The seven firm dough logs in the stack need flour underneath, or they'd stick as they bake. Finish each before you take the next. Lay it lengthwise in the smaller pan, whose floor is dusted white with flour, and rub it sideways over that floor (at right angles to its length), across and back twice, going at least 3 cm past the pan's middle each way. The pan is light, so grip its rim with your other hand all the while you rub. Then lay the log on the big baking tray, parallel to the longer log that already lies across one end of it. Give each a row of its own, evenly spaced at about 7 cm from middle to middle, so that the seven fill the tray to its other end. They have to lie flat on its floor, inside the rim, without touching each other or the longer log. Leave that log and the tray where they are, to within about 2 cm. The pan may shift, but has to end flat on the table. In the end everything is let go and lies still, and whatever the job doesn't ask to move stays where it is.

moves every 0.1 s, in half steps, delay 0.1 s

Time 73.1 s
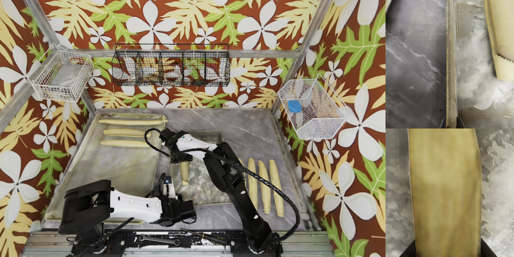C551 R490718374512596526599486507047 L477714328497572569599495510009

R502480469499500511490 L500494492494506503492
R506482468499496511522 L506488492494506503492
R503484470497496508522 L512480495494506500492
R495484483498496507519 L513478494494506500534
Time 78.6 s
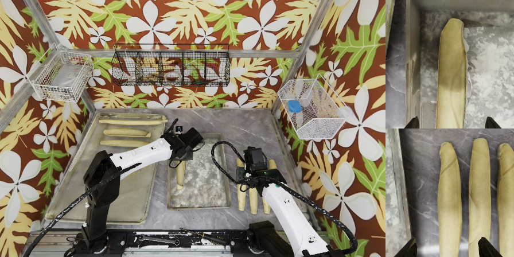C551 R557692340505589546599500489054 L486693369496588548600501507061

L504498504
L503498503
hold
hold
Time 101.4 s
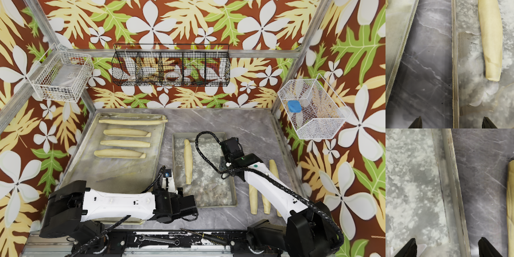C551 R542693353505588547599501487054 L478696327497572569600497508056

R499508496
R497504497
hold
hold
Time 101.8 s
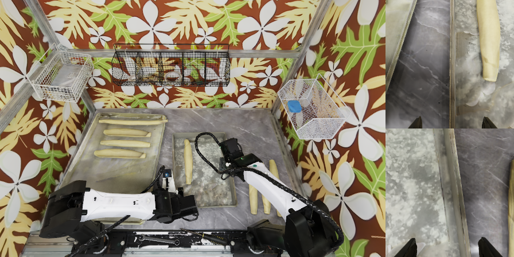C551 R542695352504589546599501489054 L479696327498572569599495509056

hold
hold
hold
R523498484 L515498535496502501500
R548498470503502500500 L532492568490502501500
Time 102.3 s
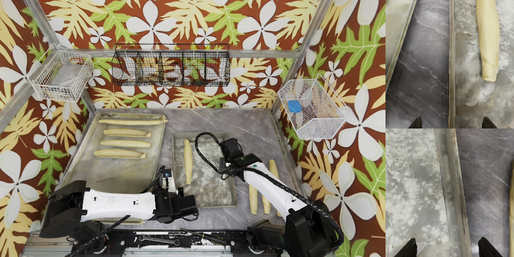C551 R542695352504589545599501489054 L479696327498572569599494509056

R585494453 L549490617481504503500
R606490448 L553494646474508507500
R612488448 L554502653468516510500
R606494448496488498500 L553506649465520512500
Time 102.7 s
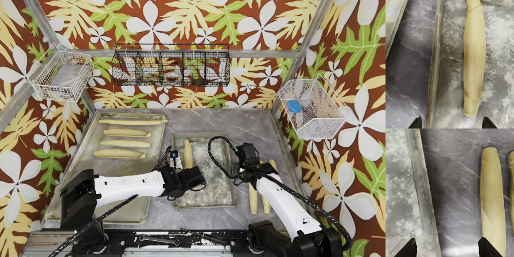C551 R556694346506588547598503483054 L487692347497577564599492514056

R580498458493484498500 L541512614467522514500
R554500467494480500500 L528518582468520515500
R518502481496480501500 L505524530474518516500
R496500490499482501500 L496526501481514515500
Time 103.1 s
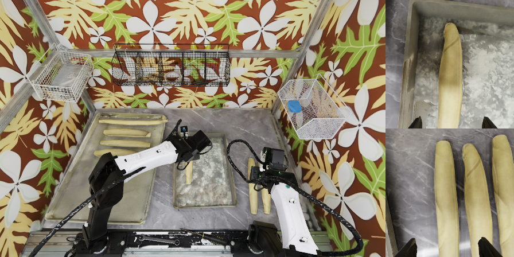C551 R573693340508589545598501481054 L495690370499584555599494511056

R490498495500486500500 L487526485487510512500
R492498497501492501500 L489520491490508509500
R495496497 L493518495493506507500
R495496497 L495516497494504505500
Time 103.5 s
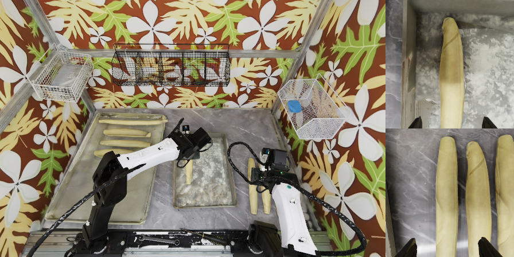C551 R572693339505589545599501487054 L494691369498587550600498507056

R496498498 L496514498497502505500
L497512500
L497508500
hold
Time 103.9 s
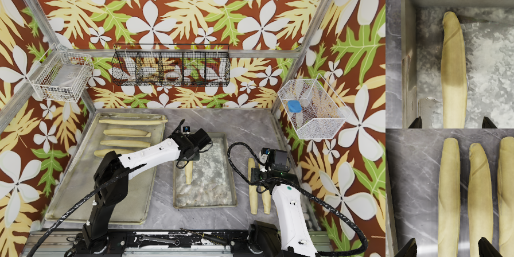C551 R572693339504589546599502489054 L494693368497588548600500505056

hold
hold
L507520510487498498500
L515540519475496496500
L519570524462494494500
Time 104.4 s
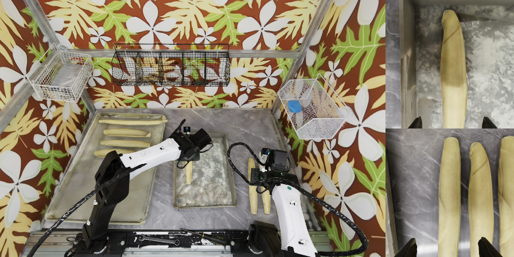C551 R571693339504589546599502489054 L495694369497589546600500505056

L509592519452492495500
L493604495456494499500
L484606474463496504500
L488578468476498503500
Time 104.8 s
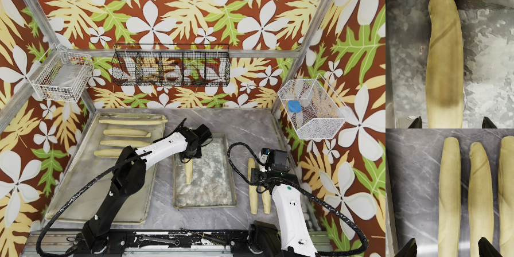C551 R571693339504589546599502489054 L496709374497596529600500510056

L493556477487500501500
L499538487493500498500
L503530495
L504522499500498497460
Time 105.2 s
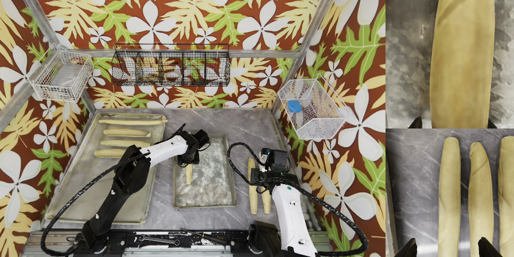C551 R571693339504589546599502489054 L494717371494598521599504510056

L503522497499498499460
L499520496499498501460
L495522494497498503460
L495522494497498503460
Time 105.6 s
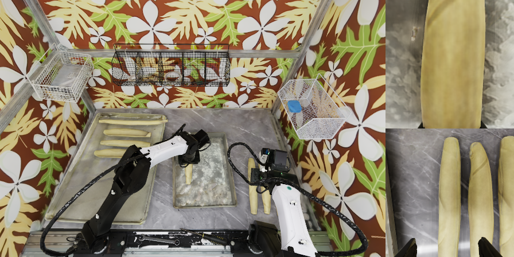C551 R571693339504589546599502489054 L495718371496598522600502509041

L495522494
L507456505503498495490
L519390515511498488490
L512346513512496486490
L506314513512496486490
L438352494505474493490
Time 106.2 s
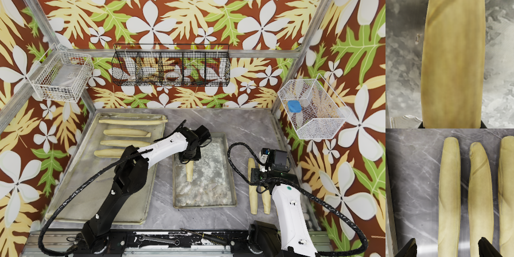C551 R571693339504589546599502489054 L497709373498597523600499510041

L375390475499452501490
L320434468494428503490
L301452482500414500490
L305460495509406498490
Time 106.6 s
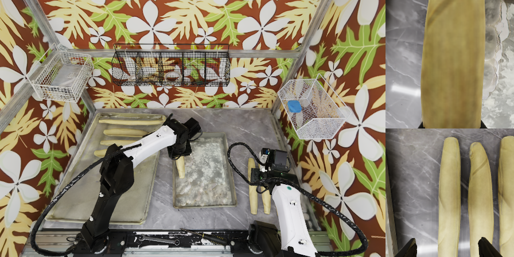C551 R571693339504589546599502489054 L479698369491598517595503530041

L319458502517406495490
L328458507520406495490
L328462507521408497490
L323466506520408498490
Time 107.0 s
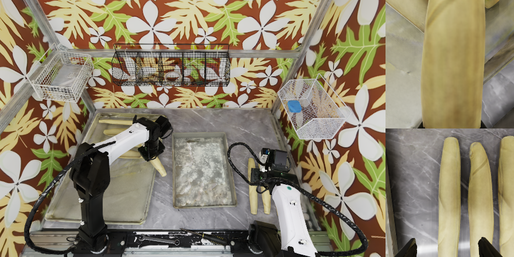C551 R571693339504589546599502489054 L448698367483598509571506570041

L319470502517408501490
L321476502515410502490
L326484501512412505490
L375506502511436506490
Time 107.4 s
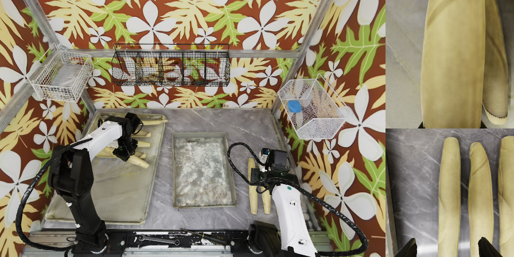C551 R572693339504589546599502489054 L419699367480598502530504595041

L422526503511456506490
L469520504508478506490
L493508507508490503490
L492492510508494503490
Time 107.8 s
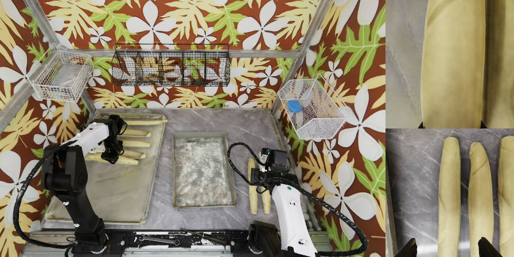C551 R572693339504589546599502489054 L406704367479598499508503600041

L493488504507496505490
L494486500504496504490
L495486497504496504490
L493486498504496504490
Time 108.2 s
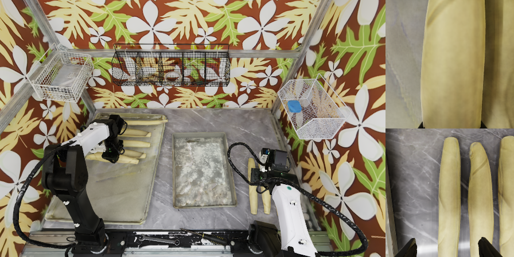C551 R572693339504589546599502489054 L406704368479598500507501600041

L495488497
L496486498
L496488498
L497488500
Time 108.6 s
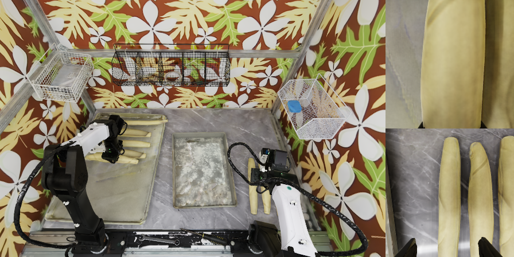C551 R572693339504589546599502489054 L405704368477597501505501600041

L499494499
hold
hold
hold
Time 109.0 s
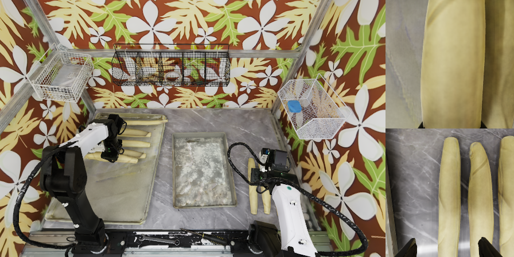C551 R572693339504589546599502489054 L405702368477597502505499600041

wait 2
L500532492494500500490
L501564483490500501490
L501576486492500500490
L500576497
L501566510
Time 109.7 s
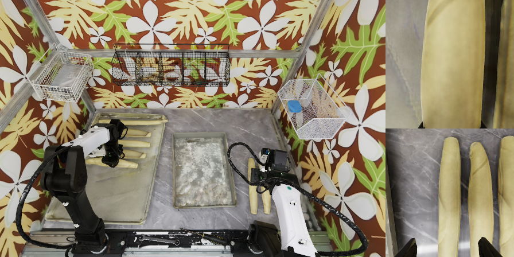C551 R572693339504589546599502489054 L405709364477597497505504600041

L502560514
L502544514501500499514
L502532511501500499514
L501524510500500500513
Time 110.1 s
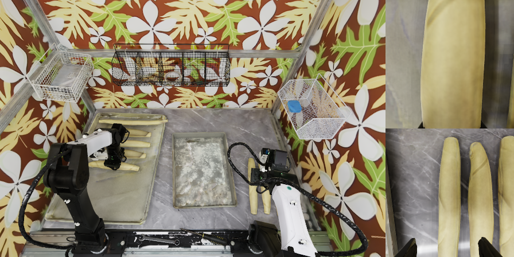C551 R572693339504589546599502489054 L405715364477597498505503600047

L503522506
L510474520506500497500
L519424536516500497500
L533400527513500496500
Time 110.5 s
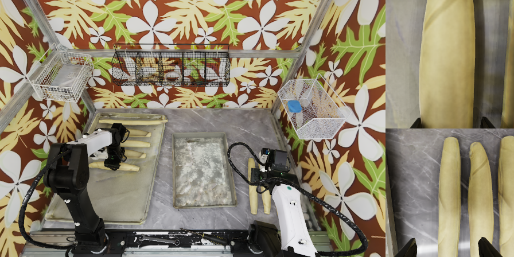C551 R572693339504589546599502489054 L405714366476597500505501600053

L545390508507500496500
L554424476497500497500
L555464451486498499500
L536492454483496499500
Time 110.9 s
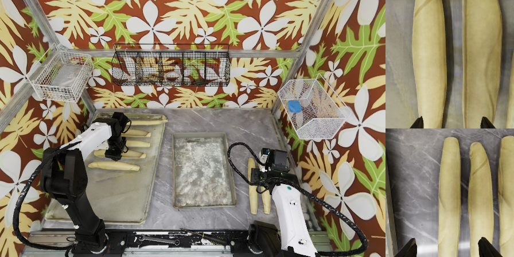C551 R572693339504589546599502489054 L411699369477597507507494600053

L519498470489496499500
L505498485495496497500
L502498493
L503498495
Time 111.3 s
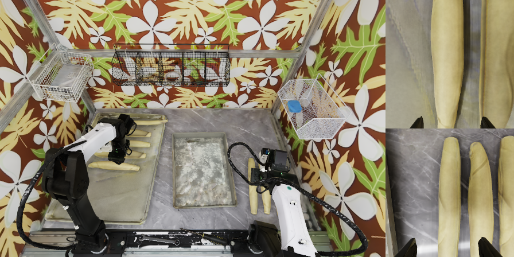C551 R572693339504589546599502489054 L415698365476597503507499600053

L503498495
L503498497
L503498497
L503498500
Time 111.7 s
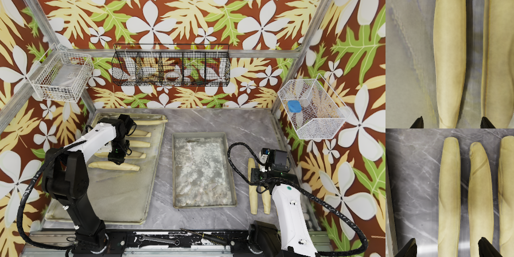C551 R572693339504589546599502489054 L415698364476597501506500600053

L504498502
L503498503
hold
hold
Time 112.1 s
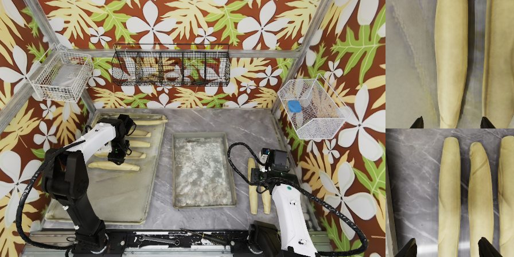C551 R572693339504589546599502489054 L415698364477597501506500600053

hold
hold
hold
hold
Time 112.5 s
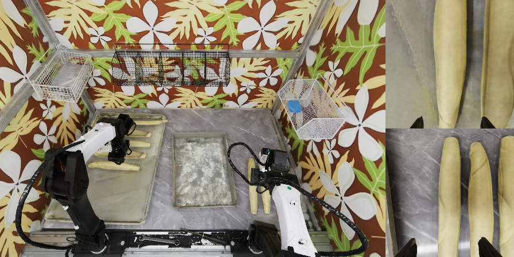C551 R572693339504589546599502489054 L415698364477597501506500600053

hold
R500534506493500501500 L500498500
R497568511487502501500 L500496500
R497594521487502501500 L500496500
R498598534492504500500
R500578535
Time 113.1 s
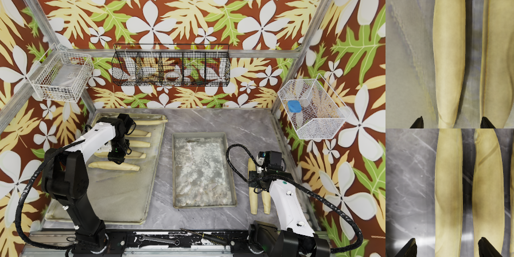C551 R571705339503593536599502487054 L415697364477597502506500600053

R501556537511502498500
R503538530513502496500
R500528524511502498500
R499518520509500498500
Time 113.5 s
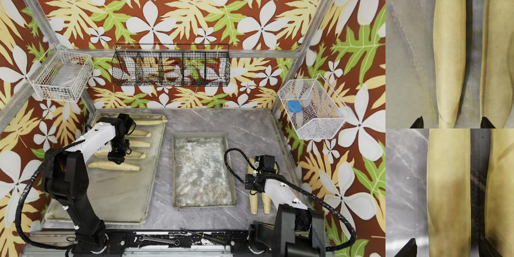C551 R572717341504593535599501486054 L415697364477597501506500600053

R496516514507500499500
R495512510506500500460
R494512505503500500460
R496506504501498501463
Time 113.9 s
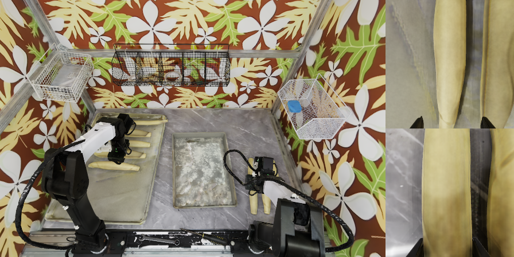C551 R572719342505592538599501486038 L415697364477597501506500600053

R496506504501498501463
R496508504501498501464
R496508504
R499450523510498499490 L522498480503516506489
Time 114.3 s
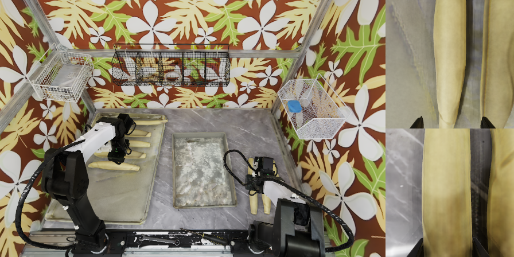C551 R572719342505592538599501486038 L415697364477597501506500600053

R502392541521498497490 L547496460502532511489
R494350541520498498490 L585498437506556522493
R489326539520498498490 L611502429508576527500
R434382535504494499490 L618506428512584532500
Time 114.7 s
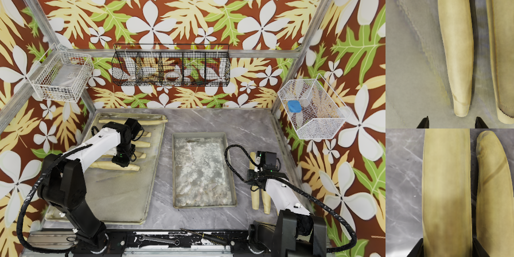C551 R573706347506589544599500486038 L425696356474596508524499597043

R384450526489492499490 L617504435518586532500
R344504530484492501490 L615502440524586530500
R342514540490498498490 L616502441528586528500
R350500560502506496490 L618508442530586527500
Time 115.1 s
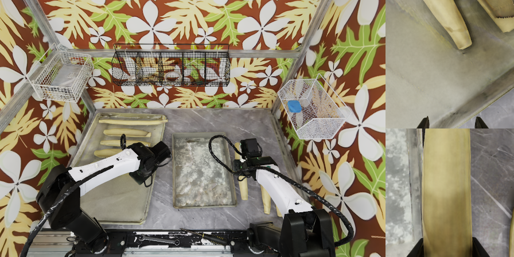C551 R552700351501592539600499499038 L447696342471591529568498574043

R347486578513508496490 L620514445531586529500
R344482587517508498490 L625514447534586523500
R340486585518506500490 L632516449537586520500
R340488579516504499490 L601530469532564514500
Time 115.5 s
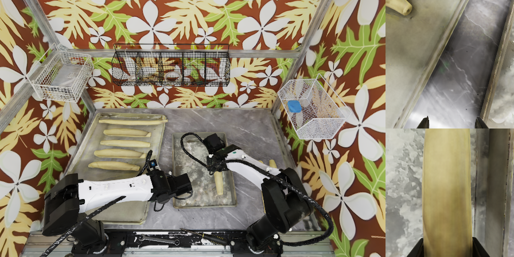C551 R526704359503593536600495504038 L469696330483583553594498533043

R342490575516502499490 L573544488525544507500
R371488560513502499490 L535540506518522505500
R404488543509502498490 L516528512512512505500
R453484523507504496490 L511516512511506503500
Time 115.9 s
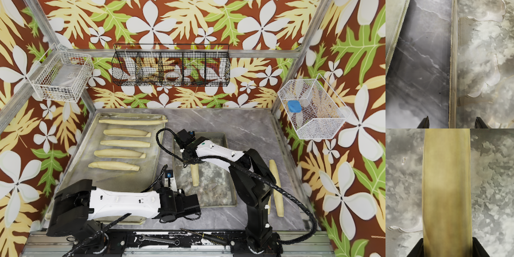C551 R500706370501592539600495507038 L479699325495578563599498511043

R484480515506506495490 L505514509510504505500
R500478508506506495490 L501516507508504506500
R498476510507504496490 L500518506507504507500
R494478511509502498490 L497516503504502507500
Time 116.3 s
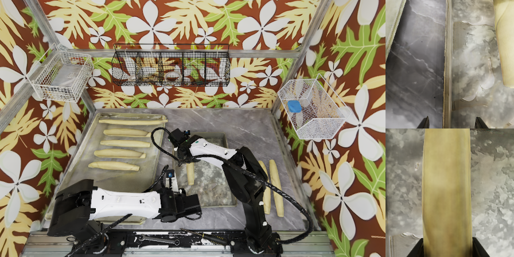C551 R497707371503592539600494506038 L481700326496576565600497510043

R494478511507502499490 L499508501
R492480510507502499490
R494486505
R499496501
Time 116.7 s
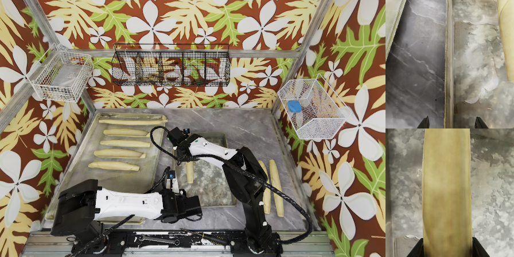C551 R497704372504591541600493505038 L480701327495575566600499509043

hold
hold
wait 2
R504536496493500498490 L497532497498500504500
R507570493485500495490 L495564494497500508500
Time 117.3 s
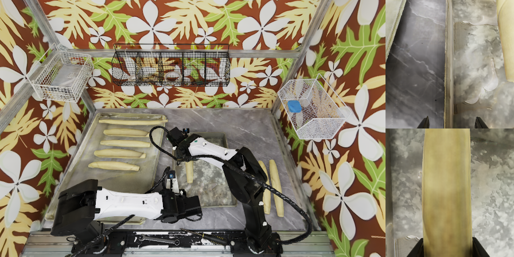C551 R497704372505591542600493505038 L480701327495575566600499509043

R509588492486500496490 L496582496498500507500
R506590492490500498490 L500576497
R502568493 L510552502500500492477
R497548500 L515534502501500489477
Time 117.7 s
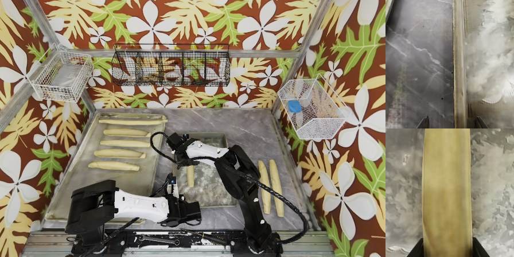C551 R498716370509593537599488506038 L478713326490575566599506508037

R497534503500500506490 L509526498497500494468
R497534500498500507490 L499524496494500500480
R502534496 L496524493491500502491
R502536493 L495524491491502505491
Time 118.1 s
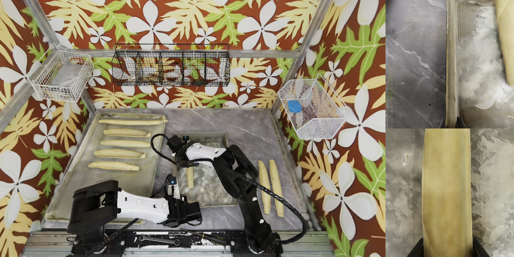C551 R497718371508592538599489505038 L480714327494573568600500509010

R537514493498498507490 L493528490491502505491
R572494497502498509490 L493530490491502505491
R616496498498498507490 L493530490491502505491
R647498499493498498490 L488530489491502508492
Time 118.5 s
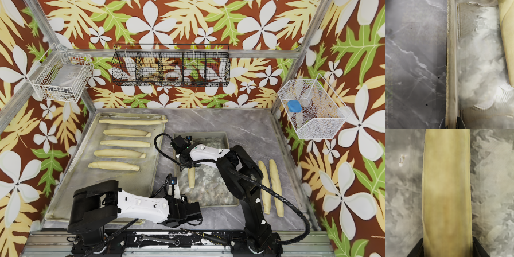C551 R502719371504592540600494504038 L481714327495572569600498509009

R640498503492496500490 L482530489489502512492
R623498499491494502490 L479530489491502514492
R582498496491490502490 L478530488489502515492
R553498493491488502490 L475530487489502515492
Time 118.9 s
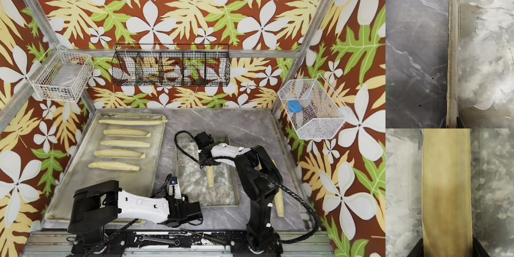C551 R525718373507593537600492500038 L483714328497572569599495509009

R465504497493488504490 L475530487489502515492
R394508499491490505490 L475530487489502515492
R353508498491494505490 L475530487489502515492
R331510488490496507490 L475530487489502515492
